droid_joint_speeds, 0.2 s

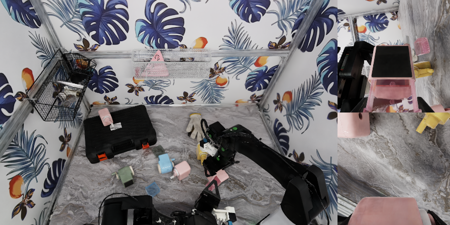R joints 28 93 76 -74 -10 -2, 238 -146 129, -9 15 -98, 50 -85 -18, 77. L joints -87 111 47 53 -58 88, 169 -123 136, 88 -47 -12, -3 18 -98, 54. Camera -96 56 872, 67 -1 -74, -2 -100 0

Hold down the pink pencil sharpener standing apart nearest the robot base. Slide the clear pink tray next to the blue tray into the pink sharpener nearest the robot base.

[-0.01, 0.00, 0.00, 0.00, 0.00, -0.01, 0.62, 0.00, -0.02, 0.01, -0.07, 0.00, -0.03, 0.86]
